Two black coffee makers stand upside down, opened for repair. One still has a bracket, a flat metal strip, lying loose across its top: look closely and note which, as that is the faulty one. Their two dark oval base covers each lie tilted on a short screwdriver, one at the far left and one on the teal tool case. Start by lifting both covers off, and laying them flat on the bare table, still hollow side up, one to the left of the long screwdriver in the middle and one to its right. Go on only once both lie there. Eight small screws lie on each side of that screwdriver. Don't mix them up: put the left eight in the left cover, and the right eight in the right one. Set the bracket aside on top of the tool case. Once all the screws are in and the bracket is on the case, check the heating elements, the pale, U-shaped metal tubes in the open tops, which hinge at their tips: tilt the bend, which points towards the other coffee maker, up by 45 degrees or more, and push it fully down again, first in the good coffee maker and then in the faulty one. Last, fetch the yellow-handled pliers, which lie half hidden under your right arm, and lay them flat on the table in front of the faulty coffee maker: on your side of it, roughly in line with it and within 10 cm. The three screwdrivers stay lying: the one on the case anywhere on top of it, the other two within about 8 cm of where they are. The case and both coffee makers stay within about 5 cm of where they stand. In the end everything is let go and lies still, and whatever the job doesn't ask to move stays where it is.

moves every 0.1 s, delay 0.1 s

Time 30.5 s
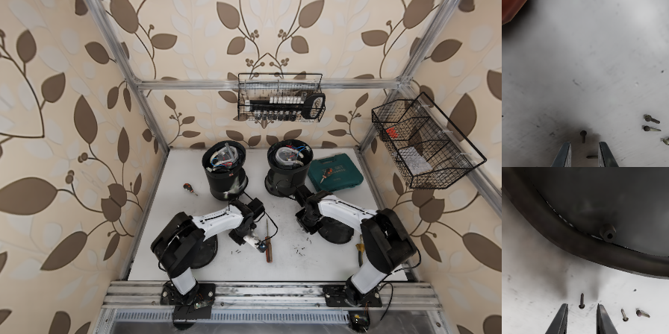C552 R555726334499600499555500417021 L489725323500600500436499424022

R498507500 L502507499
R499504502 L502504502
R499503503 L501502503
R499501503501500500495 L501501503501499500495
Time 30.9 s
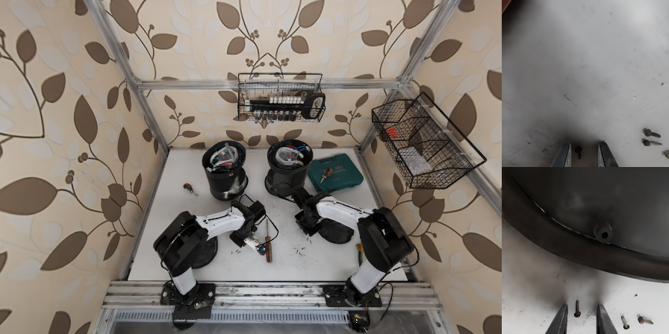C552 R555728333500600499554499416021 L489727322499600499435499424022

R499501503501500500495 L500500502501499500495
R500501502501500500492 L500500502501499500492
R501501501500500500492 L499500501501499500492
R501501501500500500493 L499500501501499500493
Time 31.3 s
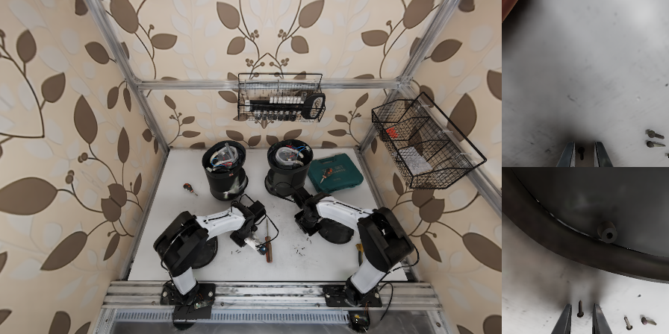C552 R555728334500600500554500416011 L490727322500600500435500424012

R500501501500500500495 L498500501500499501495
R500501500500500500495 L498500500500499501495
R500501500500500500495 L498500500500499501495
hold
